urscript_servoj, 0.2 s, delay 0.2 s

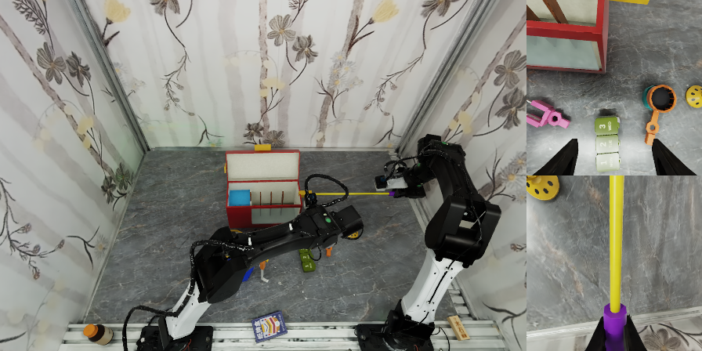R joints -17 117 107 -73 -9 -108, 414 -401 137, 16 11 -98, 99 1 16, 15. L joints -65 122 109 -63 -24 -68, 267 -88 127, 48 -2 -88, 9 -99 7, 70. Camera -123 75 891, 63 -2 -77, -1 -100 1
servoj([-0.2918, 2.0342, 1.8694, -1.2736, -0.1534, -1.8775]) # right
rq_move(214) # right
servoj([-1.1285, 2.1270, 1.8951, -1.0910, -0.4217, -1.1932]) # left
rq_move(68) # left

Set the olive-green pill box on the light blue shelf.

rq_move(253) # right
servoj([-1.1478, 2.2148, 1.8755, -1.1085, -0.3766, -1.2693]) # left
